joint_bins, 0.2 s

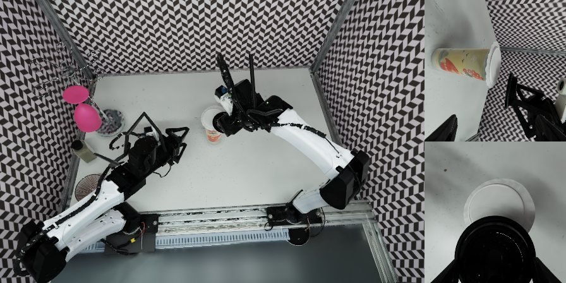R joints 39 84 82 -53 -1 0, 296 -65 230, 44 36 -82, 63 -78 0, 67. L joints -41 48 28 4 2 -89, 242 87 214, 69 -66 -29, 22 -20 96, 79. Camera -146 15 927, 46 -3 -89, -6 -100 0

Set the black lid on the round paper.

128 130 129 129 128 128 154 128 128 128 128 128 128 216
